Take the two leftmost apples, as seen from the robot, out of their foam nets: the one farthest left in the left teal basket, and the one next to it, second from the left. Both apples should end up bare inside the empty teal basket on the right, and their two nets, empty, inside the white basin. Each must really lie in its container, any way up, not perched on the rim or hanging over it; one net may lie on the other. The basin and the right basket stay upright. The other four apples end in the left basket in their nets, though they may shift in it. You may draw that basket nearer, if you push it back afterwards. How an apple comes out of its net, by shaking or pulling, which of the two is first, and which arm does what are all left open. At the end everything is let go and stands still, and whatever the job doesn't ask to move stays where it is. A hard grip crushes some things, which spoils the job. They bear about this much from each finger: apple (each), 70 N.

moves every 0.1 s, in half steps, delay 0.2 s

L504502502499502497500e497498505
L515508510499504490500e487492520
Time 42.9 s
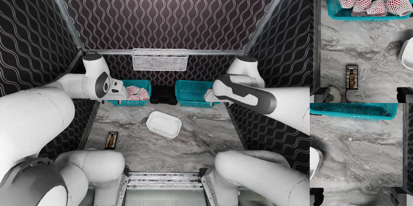C551 R594646365501600497600499498079e593559252 L440644367498600501600502500079e441559251

L533518523495508479500e473482545
L551532539492512464500e460472578
L566550559489514453500e452464617
L571570575485514448500e454460655
L570588588484512450500e469464688
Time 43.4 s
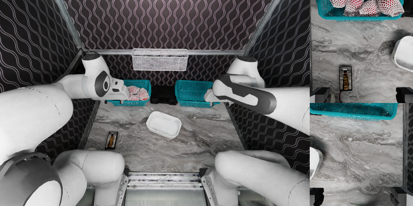C551 R594646365501600497600499498078e593559252 L444646368509600500600491497078e438558255

L565608599484508455500e489472713
L551626607486502463500e521486725
L533642616491498475500e553502729
L510650619497496489500e589520721
L486650622504496505500e618538705
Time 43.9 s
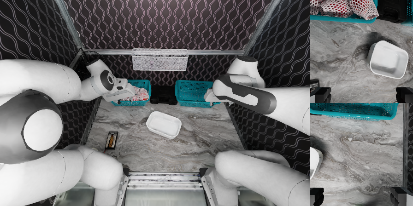C551 R594646365501600497600499498078e593559252 L457660381540591492591460494078e433553281

L466640625514496517500e642556679
L451618633525498529500e664568651
L439588642536502542500e687580620
L435552645540506551500e696586588
L445516639544512553500e688590557
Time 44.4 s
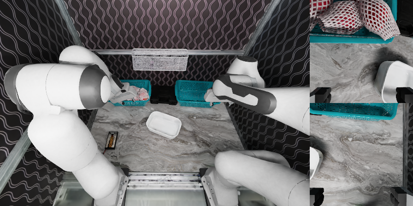C551 R594646365501600497600499498078e593559252 L454682399541591499591459497078e449558310

L456488626542514552500e669586533
L470470609540514547500e645580513
L480466587533514540500e619568503
L485472560524510531500e587554499
L487486536514506521500e559538500
